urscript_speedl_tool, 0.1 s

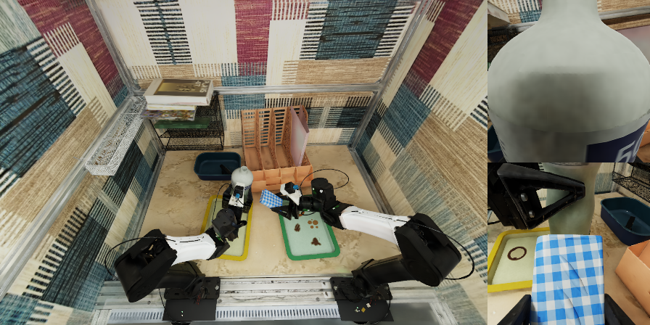R 107 717 425, -92 30 25, 26 1 97, 59. L -32 662 463, 20 -6 98, 97 16 -18, 66. Camera 882, -2 75 67, 100 3 0

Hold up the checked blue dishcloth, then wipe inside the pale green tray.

speedl(in_tool([0.000, 0.000, 0.000, 0.00, 0.00, 0.00]), a=5) # right
rq_move(204) # right
speedl(in_tool([-0.004, -0.090, 0.018, 0.30, -0.01, -0.03]), a=5) # left
rq_move(183) # left
